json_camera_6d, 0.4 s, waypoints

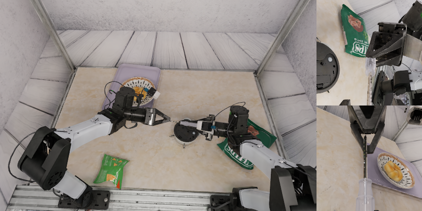R 135 78 777, -93 -13 35, 17 -98 8, 17. L 29 54 759, 97 16 20, 21 -3 -98, 39. Camera 867, 0 -55 -83
{"right": {"position": [0.135, 0.078, 0.777], "rotation": [-0.338, -0.131, -0.932, 0.167, -0.983, 0.078], "gripper": 0.017}, "left": {"position": [0.029, 0.054, 0.759], "rotation": [0.153, -0.986, 0.065, 0.212, -0.032, -0.977], "gripper": 0.039}}

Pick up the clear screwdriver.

{"right": {"position": [0.135, 0.078, 0.777], "rotation": [-0.337, -0.131, -0.932, 0.166, -0.983, 0.078], "gripper": 0.000}, "left": {"position": [0.053, 0.060, 0.765], "rotation": [0.140, -0.987, 0.083, 0.208, -0.053, -0.977], "gripper": 0.040}}
